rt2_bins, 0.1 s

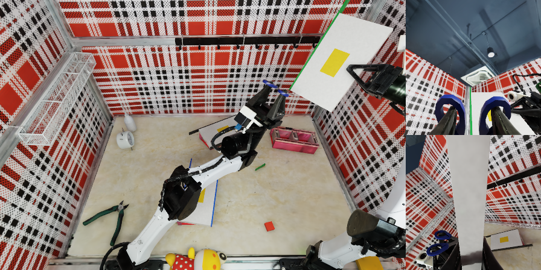R 359 -323 568, 76 65 -2, 51 -62 -59, 16. L 341 -135 521, 21 -28 94, -79 -62 -1, 39. Camera -112 57 890, 63 0 -77, -1 -100 -1

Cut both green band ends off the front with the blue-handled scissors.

0 128 128 128 127 127 128 255 128 128 128 128 128 128 116
